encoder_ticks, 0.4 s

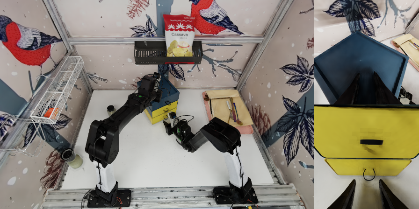R joints 39 127 50 61 11 2, 425 0 43, 84 45 -28, 47 -88 0, 52. L joints -25 106 90 -15 -1 0, 501 67 235, 77 -34 -54, -41 -91 -1, 29. Camera -133 85 883, 64 -2 -77, -2 -100 1
2495,3492,2612,2743,2168,2074,52,1759,3259,3074,1875,2040,2043,29

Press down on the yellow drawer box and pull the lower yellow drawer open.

2486,3523,2692,2679,2159,2074,44,1761,3271,3062,1839,2052,2048,28
